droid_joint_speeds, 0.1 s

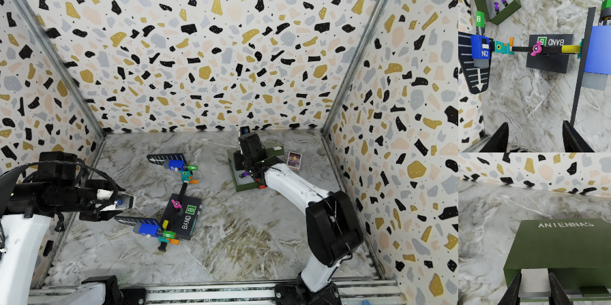R joints 26 98 72 -16 10 11, 446 -123 187, 75 15 -65, 19 -98 -1, 28. L joints 2 62 78 -81 23 97, 209 249 288, 41 -39 -82, -88 7 -47, 53. Camera -119 -55 884, 64 -2 -77, -3 -100 0

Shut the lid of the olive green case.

[-0.01, 0.02, -0.15, 0.14, -0.06, 0.04, 0.74, 0.00, 0.00, 0.00, 0.00, 0.00, 0.00, 0.43]
